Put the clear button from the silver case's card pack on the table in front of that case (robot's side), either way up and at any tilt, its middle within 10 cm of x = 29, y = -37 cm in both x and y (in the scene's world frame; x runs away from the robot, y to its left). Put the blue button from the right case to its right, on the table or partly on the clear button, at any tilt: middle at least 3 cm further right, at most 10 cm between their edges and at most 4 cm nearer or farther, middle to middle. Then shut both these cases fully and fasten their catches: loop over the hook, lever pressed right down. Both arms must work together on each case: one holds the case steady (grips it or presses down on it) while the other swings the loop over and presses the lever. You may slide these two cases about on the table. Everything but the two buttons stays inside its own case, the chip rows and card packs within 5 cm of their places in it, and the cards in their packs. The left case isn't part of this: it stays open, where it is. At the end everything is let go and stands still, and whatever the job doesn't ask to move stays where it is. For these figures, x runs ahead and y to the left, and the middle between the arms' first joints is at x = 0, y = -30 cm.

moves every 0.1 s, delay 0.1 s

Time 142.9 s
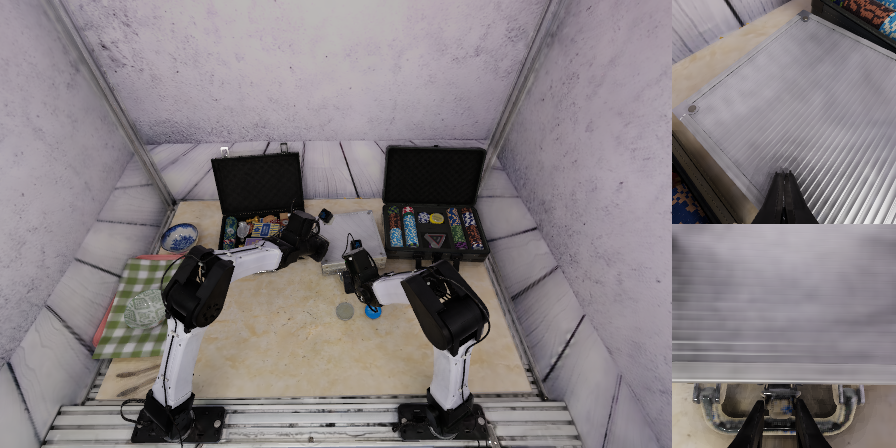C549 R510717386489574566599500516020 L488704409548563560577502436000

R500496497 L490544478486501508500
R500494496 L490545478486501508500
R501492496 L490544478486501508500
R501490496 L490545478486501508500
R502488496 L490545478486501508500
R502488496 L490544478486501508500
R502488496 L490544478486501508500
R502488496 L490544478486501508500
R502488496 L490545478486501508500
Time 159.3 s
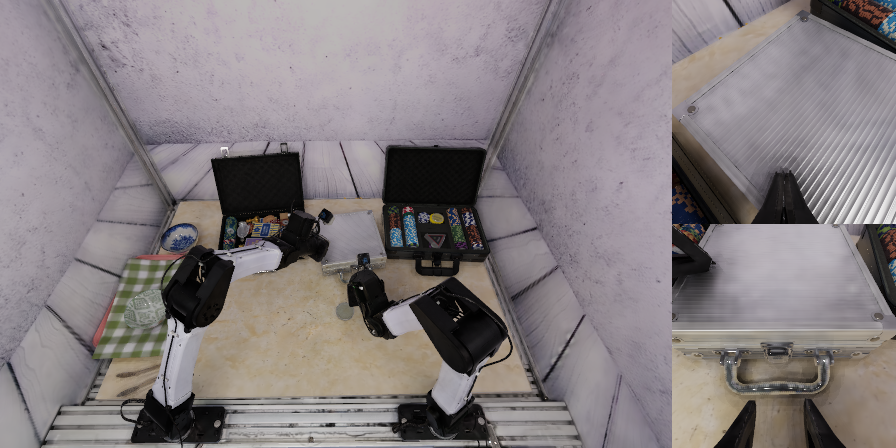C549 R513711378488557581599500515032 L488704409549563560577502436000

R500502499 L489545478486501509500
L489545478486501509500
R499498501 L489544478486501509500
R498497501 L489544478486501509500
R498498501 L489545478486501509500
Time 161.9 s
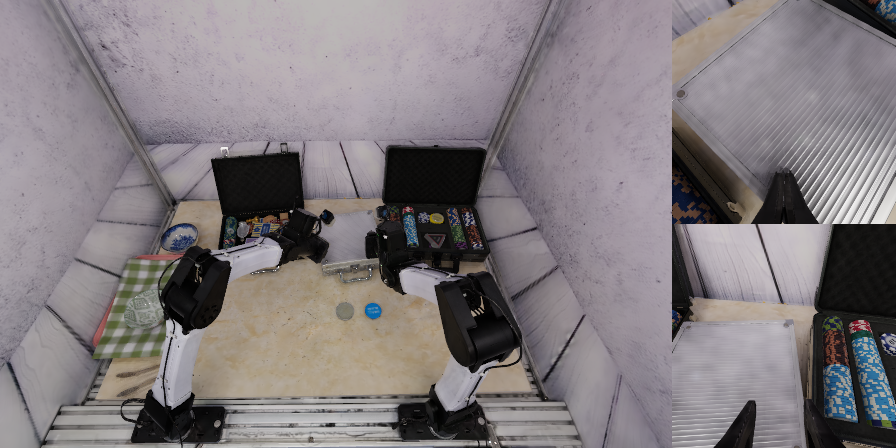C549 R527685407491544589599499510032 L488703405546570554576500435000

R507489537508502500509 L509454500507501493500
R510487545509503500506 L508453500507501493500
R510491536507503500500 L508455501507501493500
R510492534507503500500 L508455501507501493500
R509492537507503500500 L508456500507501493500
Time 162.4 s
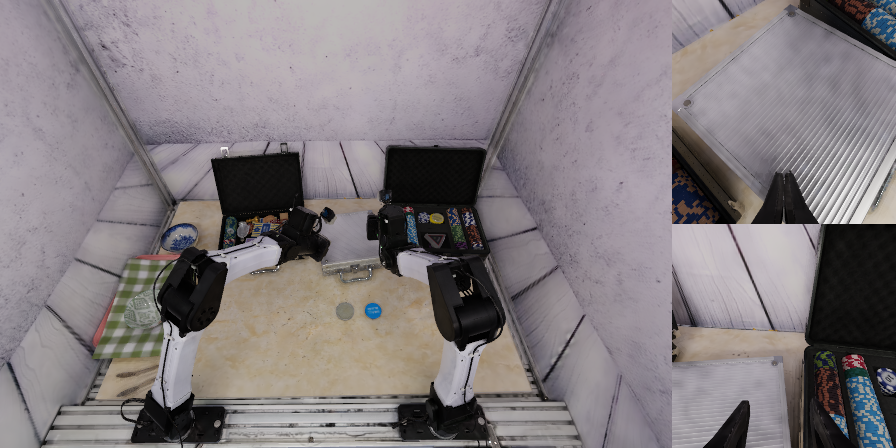C549 R529681420494536593600499507042 L489699405548569555576500434000

R510489545508503500500 L508454500507501492500
R510494535507503500500 L508455500507501493500
R511495533507503500500 L508454500507501492500
R511494536507503499500 L508455499507501492500
R511491544508503499500 L508453499507502492500
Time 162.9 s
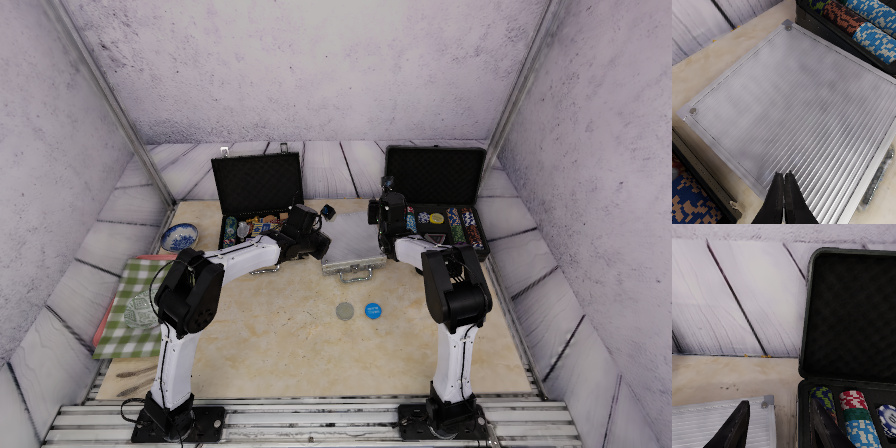C549 R531676434496528596600499504042 L490696405549567556575500434000

R511495535506503500500 L508455499507502493500
R511497533506503500500 L508455499507501493500
R511497536506503500500 L508455499507501493500
R512496542507503500500 L508454499507501492500
R512501533505503499500 L507454500507501493500
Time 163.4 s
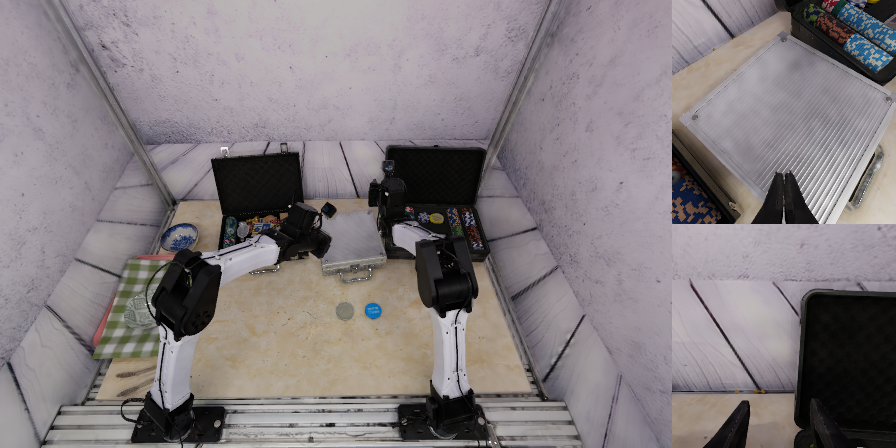C549 R533669450499517599600500501042 L491692404551565557575500433000

R512505527503503499500 L506454500507501492500
R510507524502503499500 L506455500507501493500
R509507524502502499500 L507455499507501493500
R510511521 L507456499507501493500
R511515517498503499500 L507457500507501493500
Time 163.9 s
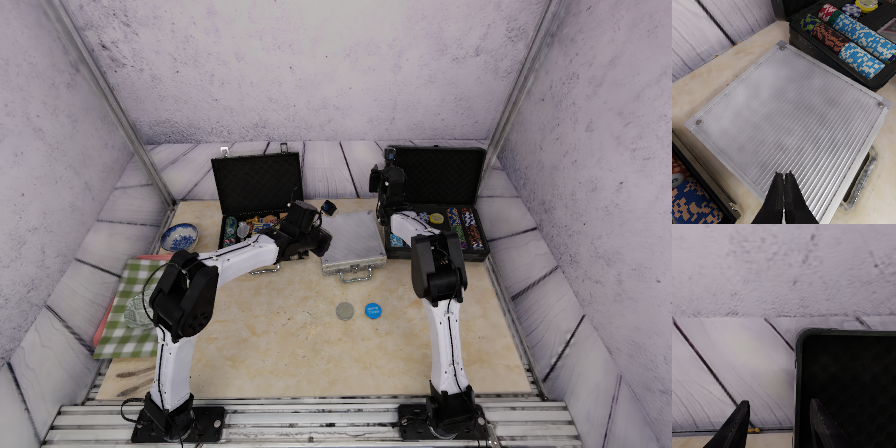C549 R534665459501509600600500499042 L491690403552564557574500433000

R510516515498503499500 L506458500506501493500
R509517513498502499500 L505458501506501493500
R508518513498502499500 L505458501506501493500
R509518512498502499500 L505457501507501493500
R510517513498503499500 L505456501507501493500
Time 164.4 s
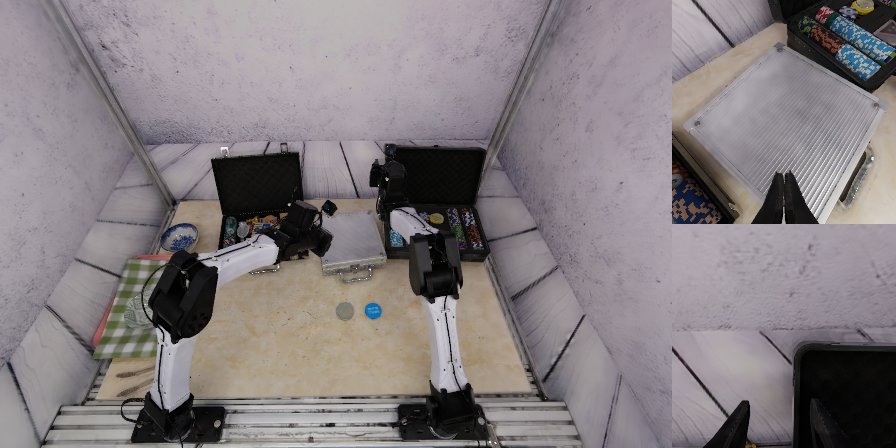C549 R535663463502507600600501498042 L492689403552563557574500433000

R509518510497502499500 L505456501507501493500
R509518507497502499500 L505457501507501493500
R509520505496502499500 L505459501507501493500
R508520505496502499500 L505459501506501493500
R508520504497502499500 L505463501506501494500
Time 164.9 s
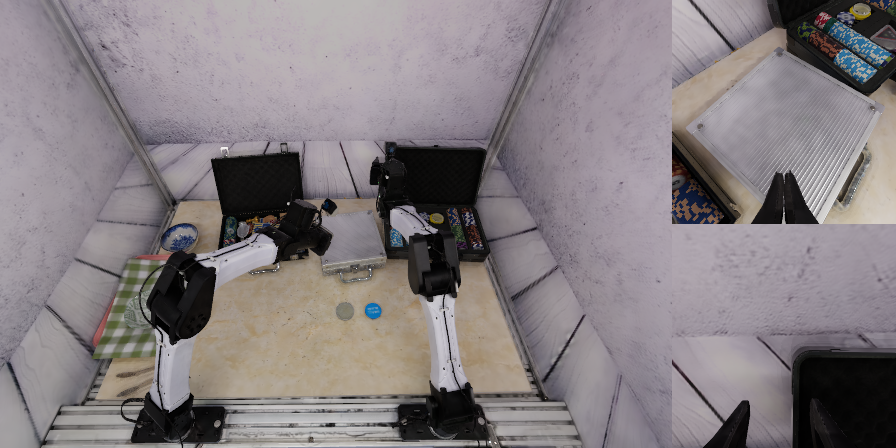C549 R535663464502506600600501498042 L492685403553561558574500433000

R508519504497502499500 L505474502504500495500
R507518504497502499500 L503490501502500498500
R505512503 L502502500
R503504501 L501507500
R501496500 L500507501
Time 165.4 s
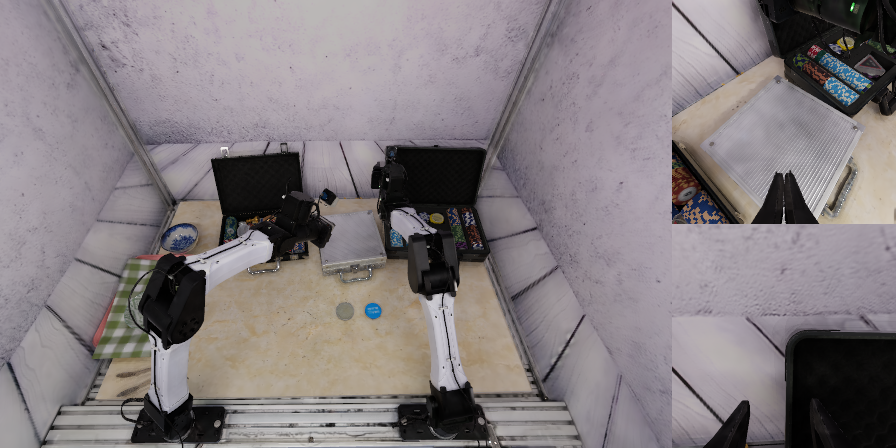C549 R537670466503510599600500497042 L493677403557556561573500432000

R500493499 L500506501
R500494499 L500506501
R500495499 L499506501
R499495499 L499506501
R499495499 L499506501
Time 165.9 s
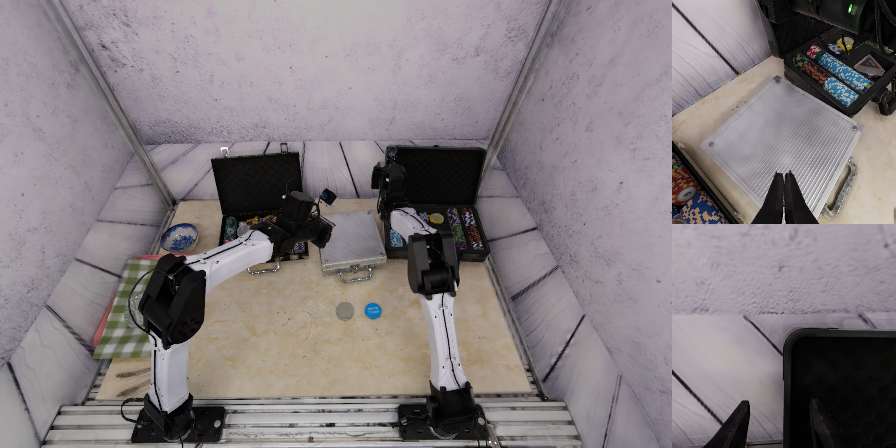C549 R538670466504510599600500496042 L493677403557556561573500432000

R499495499 L499506501
R499495499 L499506501
R499495499 L499506501
R499495499 L499506501
R499495499 L499506500
R499496500 L499504500
R500496500 L499502500
R500496500 L499502500
R500496500
R499496500
R499496500
R501498506
R503501512
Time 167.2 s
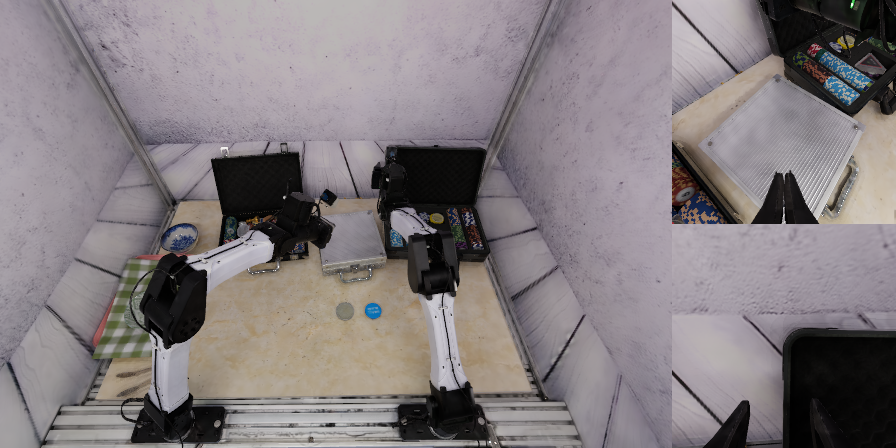C549 R538669466504510599600500496042 L493678403556556561573499432000

R503505516
R503523518497500499500
R504545517492500498500
R504554513489499498500
R504551512489499498500
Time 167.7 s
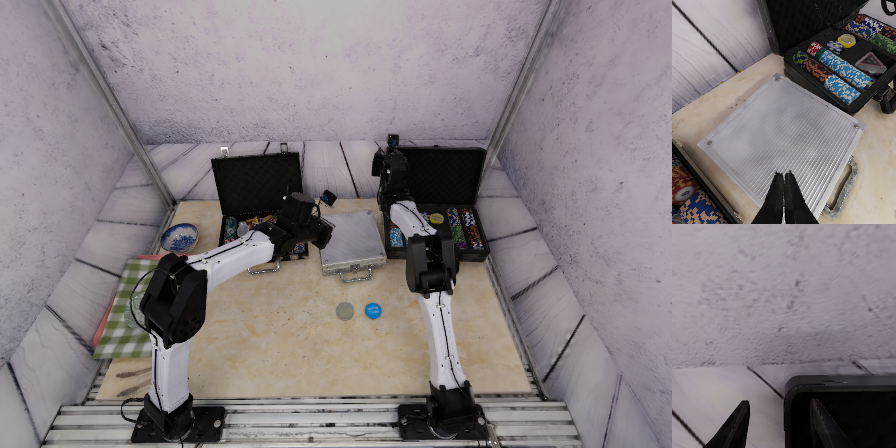C549 R538661470505501600600501495042 L493678403556556560573499432000

R503541511491499499500
R502534512493499499500
R502535512493499499500
R502539511492499499500
R502542509491499499500
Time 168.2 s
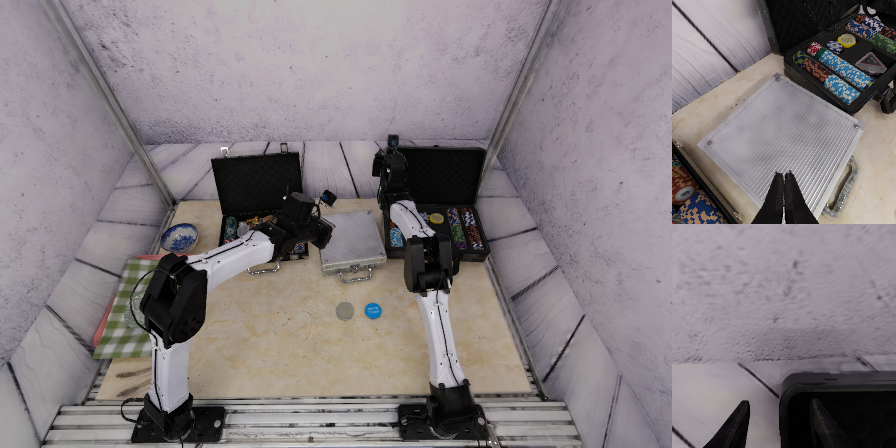C549 R539661473505501600600501495042 L493678403556556560573499432000

R502542507491499499500
R501539505492499499495
R501536505492499499495
R501536505493499499494
R501535505493499499494
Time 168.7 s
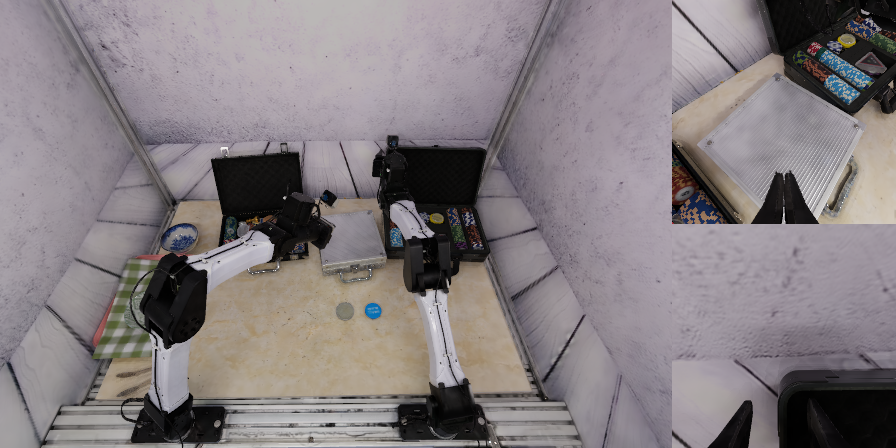C549 R539663474505503600600500494036 L493678403556556560573499432000

R501533504493499499494
R501525502495499499494
R500509501498499500494
R499497500501499500494
R499495499501499500494
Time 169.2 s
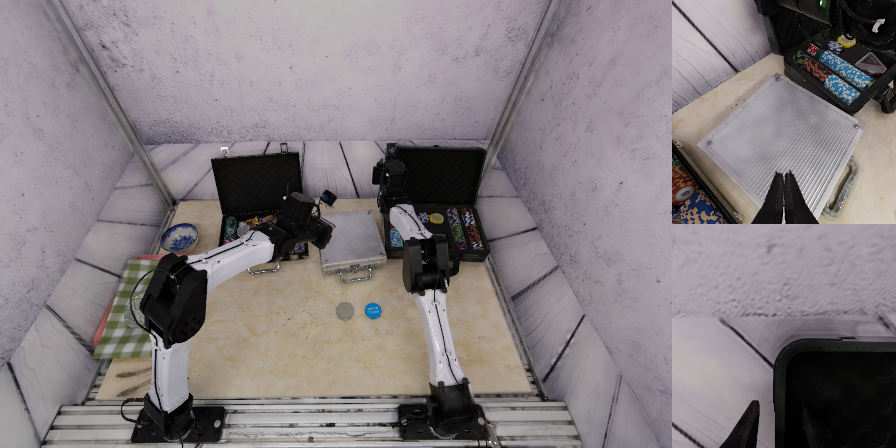C549 R540673475505510599600499495025 L493678403556556560573499432000

R499495499501500500494
R500495499501500500494
R500495499501500500494
R500496499501500500494
R500496499501500500494
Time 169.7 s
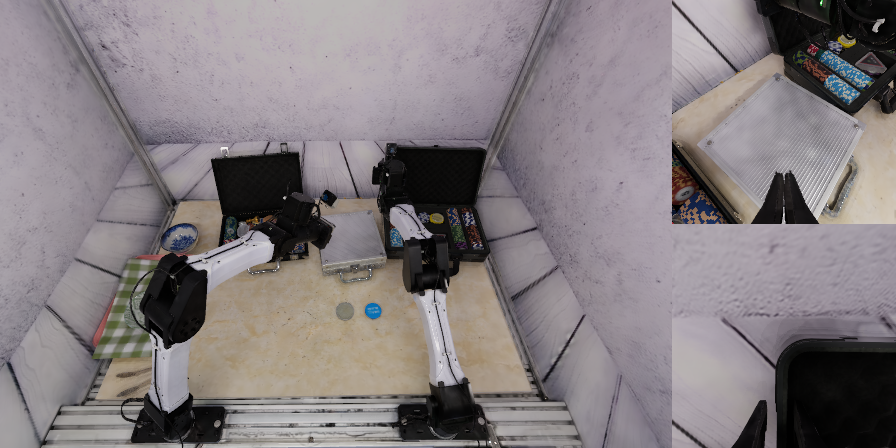C549 R539673475504510599600499496015 L493678403556556560573499432000

R500496499501500500495
R500494500501500501495
R500493500502500501495
R500492500502500501495
R500492500
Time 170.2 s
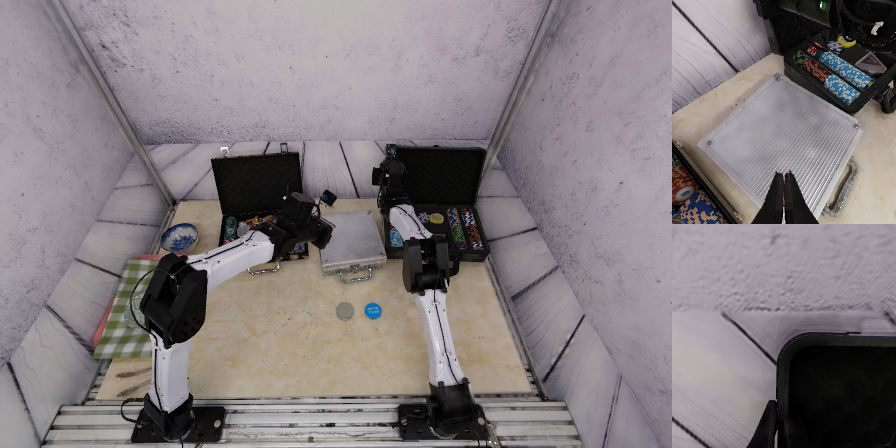C549 R539674475504511599600500496003 L493678403556556560573499432000

R500492500
R500493500
R500493500501500499507
R500493500
R500493500
R500493500
R500493500
R500493500
R500493500
R500493500
R500483498
R500473496
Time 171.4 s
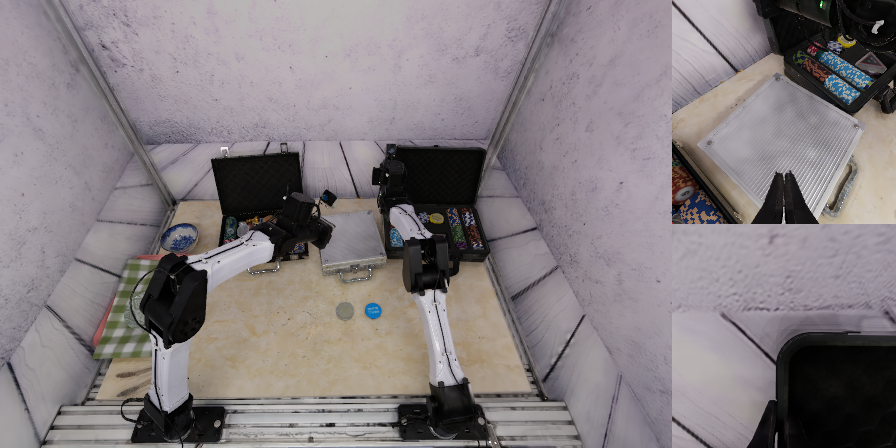C549 R539674475504511599600500496003 L493678403556556560573499432000

R500464494
R500454491
R499452481503500500500
R499450471505500500500
R498452462507500501500
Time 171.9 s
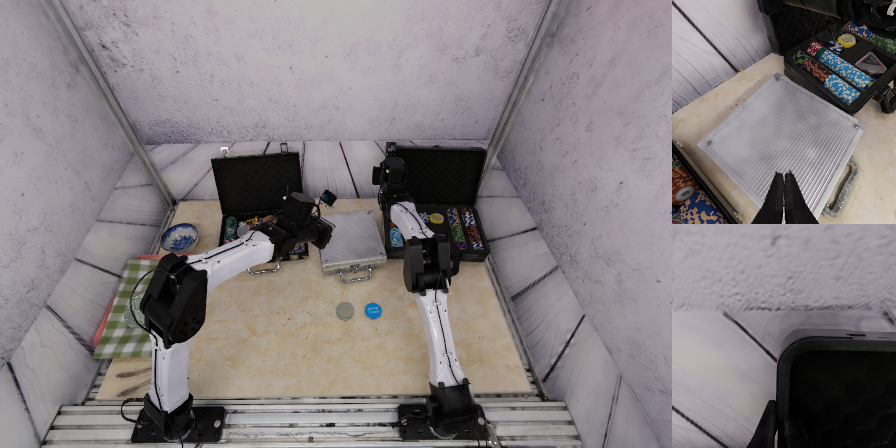C549 R539672471503518598600498497004 L493678403556556560573499432000

R498457459509501501500
R498464459510501501500
R499470460510501501500
R499478460510502501500
R499484461509502501500
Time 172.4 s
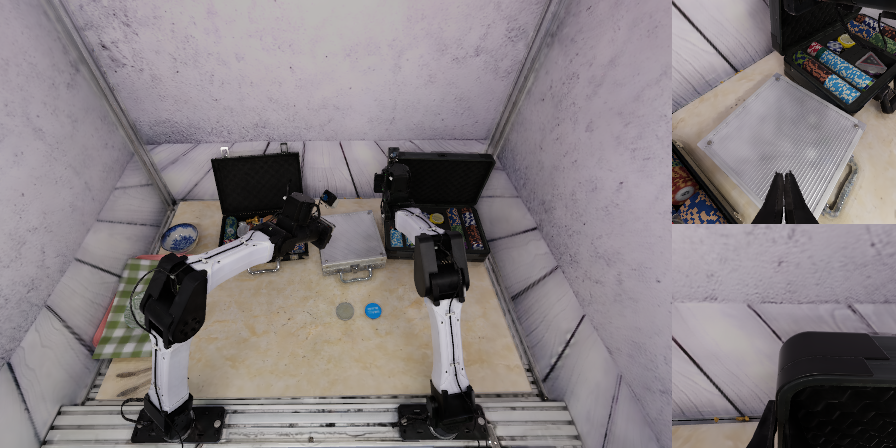C549 R538668455502517598600498498004 L493678403556556560573499432000

R500490462508502501500
R501496463507502501500
R502495474506502501500
R502499476506503501500
R502502478505503501500
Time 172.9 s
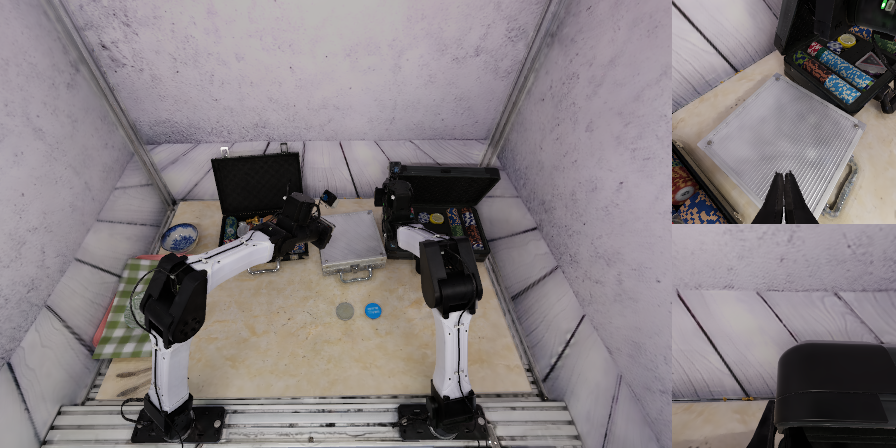C549 R538669444502513599600499498004 L493678403556556560573499432000

R502505475504503501500
R503503481503503501500
R503504484502502501500
R503505486502502501500
R503506485
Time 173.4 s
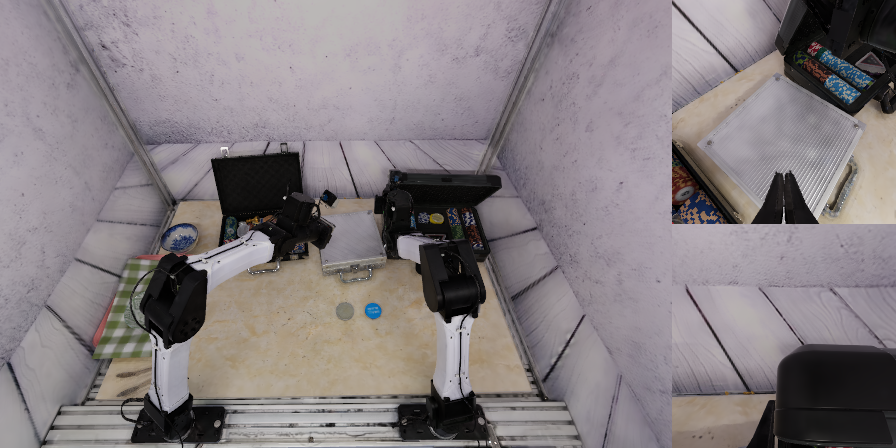C549 R537671438502511599600498498004 L493678403556556560573499432000

R502507485
R502508485
R502508486
R502509486
R503509488
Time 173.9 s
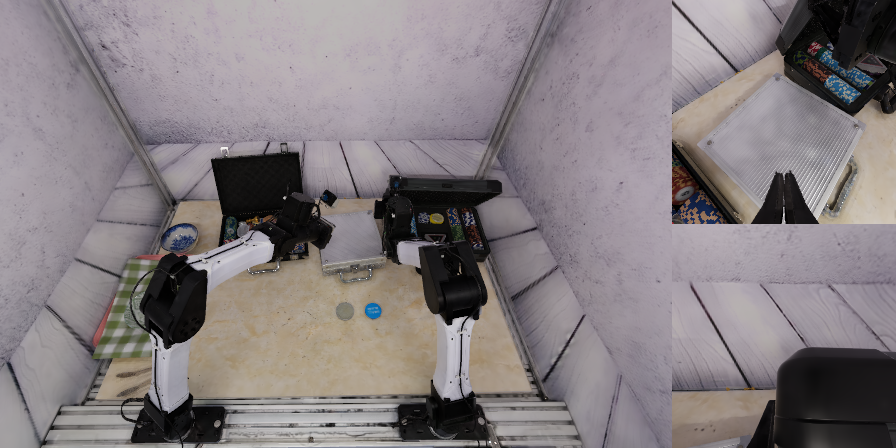C549 R537672435502509600600498498004 L493678403556556560573499432000

R503507489
R503506491
R502506492
R502506492
R502506493
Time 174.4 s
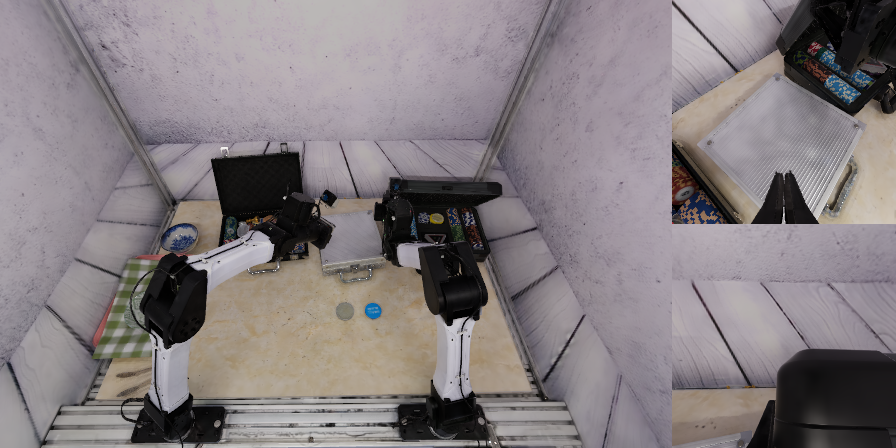C549 R537673434502509600600498498004 L493678403556556560573499432000

R503505494
R503503497
R501502498
R501502499
R501502499
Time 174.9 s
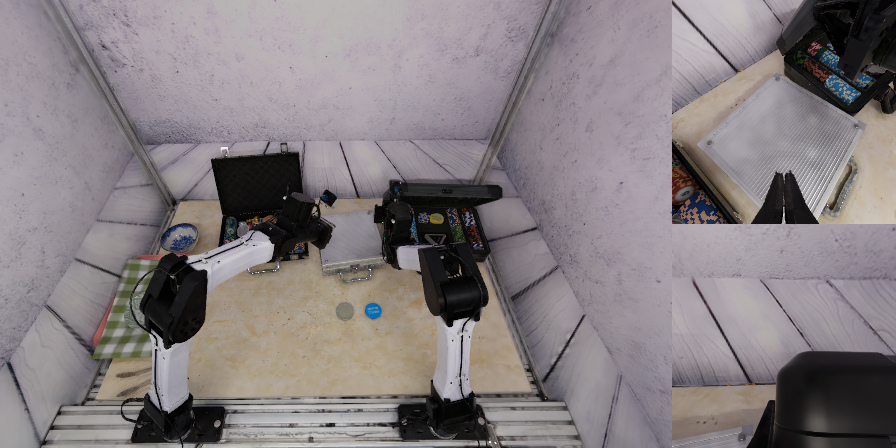C549 R537674433503509600600499497004 L493678403556556560573499432000

R502501499
R502501499499501501521
R502501500499501500521
R500502501499500500513
R498505502
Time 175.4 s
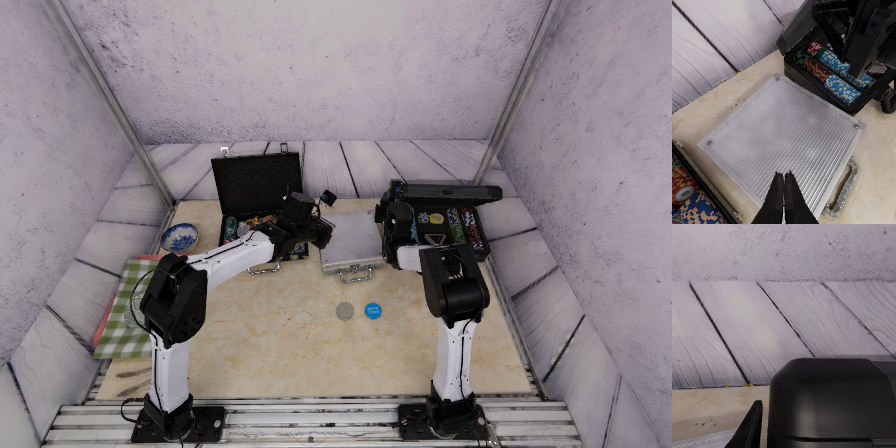C549 R538673432505508600600499495023 L493678403556556560573499432000

R497506502
R498505502
R496510492496499498500
R495514481493499497500
R495519471491498495500
R495519467490499494500
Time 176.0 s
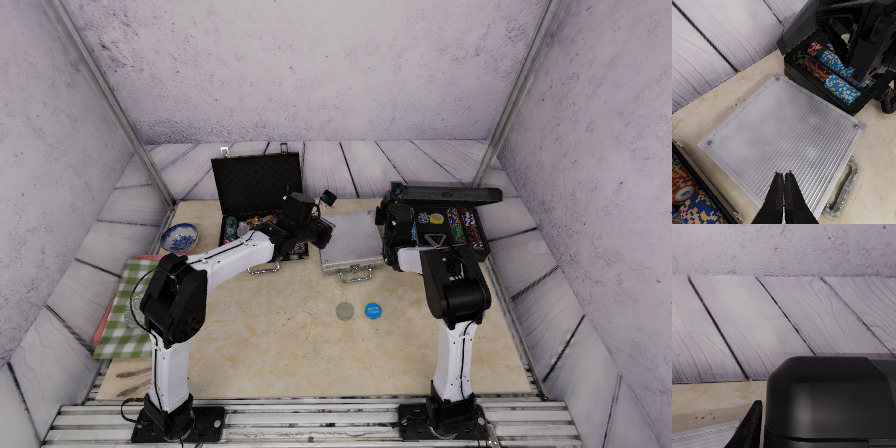C549 R538676428505513599600497496023 L493678403556556560573499432000

R496518469488498492500
R498519471485498491500
R502523473482498491500
R505527473480498491500
R508533473479498493500
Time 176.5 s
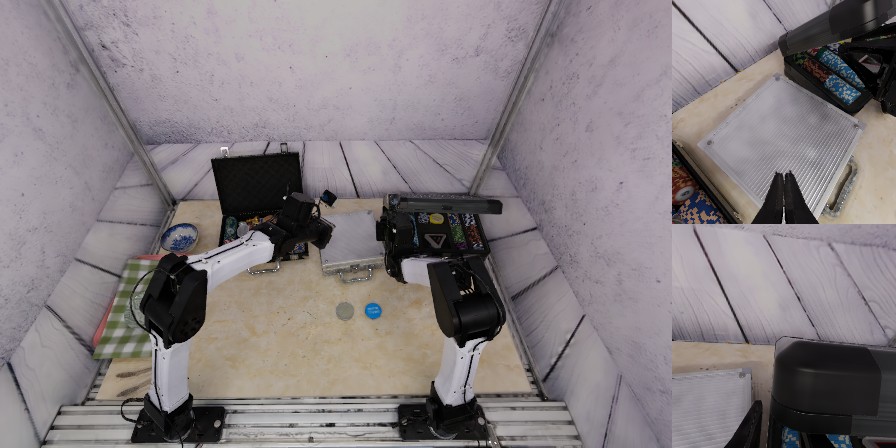C549 R538681417505529596599489499023 L493678403556556560573499432000

R512537473478498495500
R514538475479498498500
R517537476480498500500
R519535479481499502500
R519532480483500504500
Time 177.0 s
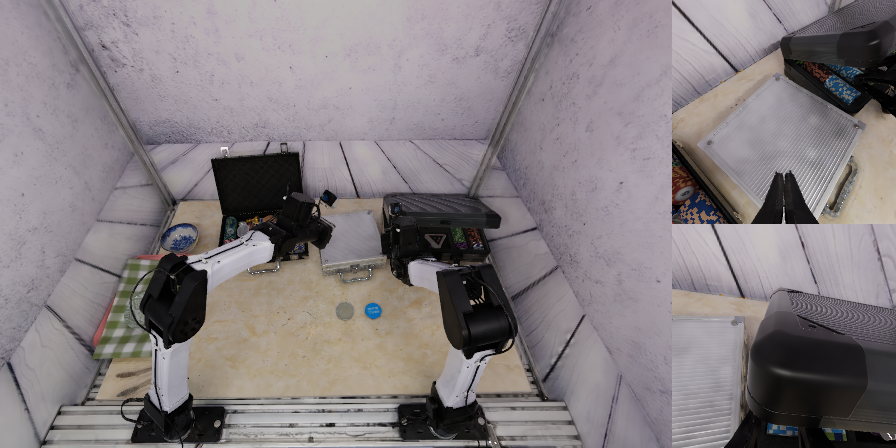C549 R543692409505551586599485503023 L493678403556556560573499432000

R514528482486501506500
R511525484489503508500
R506520487492504510500
R504516489495506511500
R502512491498505510500
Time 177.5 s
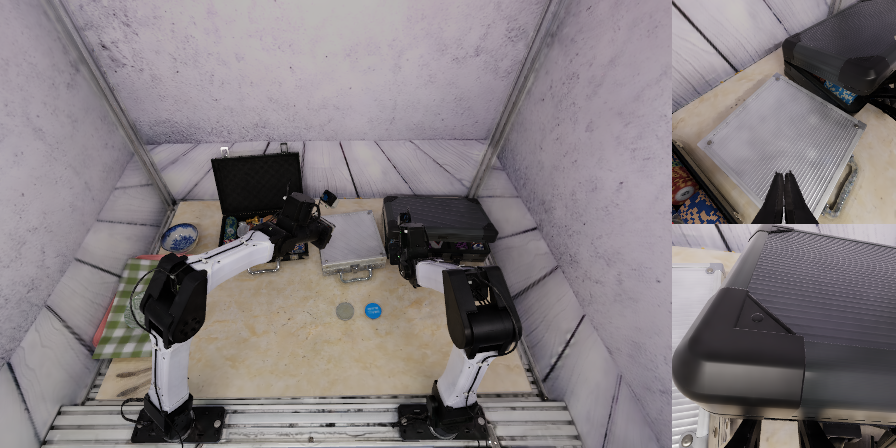C549 R547701402504563577600493501023 L493678403556556560573499432000

R500510491500505509500
R499505490501503506500
R499498490503502505500
R499493485502501503500
R499497478
